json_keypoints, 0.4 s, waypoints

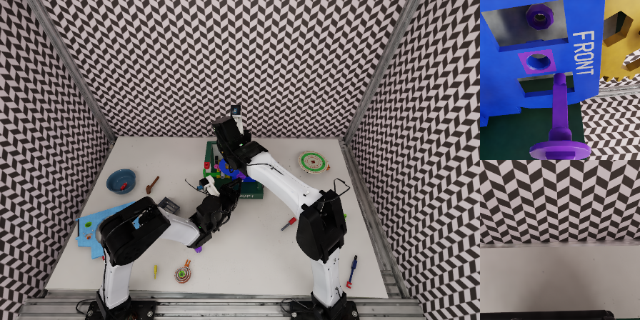R 495 -37 279, 89 -2 -45, -3 -100 -1, 42. L 387 -47 147, 88 -47 -3, -3 -13 99, 9. Camera -109 -52 870, 64 0 -77, 0 -100 0
{"right": {"points": [388.4, -34.5, 333.2, 496.4, -6.4, 279.5, 494.4, -68.0, 278.7]}, "left": {"points": [280.8, 8.5, 150.5, 386.5, -49.3, 160.8, 387.4, -45.6, 132.4]}}

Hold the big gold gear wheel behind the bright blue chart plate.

{"right": {"points": [387.3, -34.0, 332.8, 494.5, -26.4, 278.4, 494.0, -46.4, 278.2]}, "left": {"points": [280.7, 0.1, 140.9, 384.7, -60.6, 142.1, 384.8, -57.5, 122.3]}}
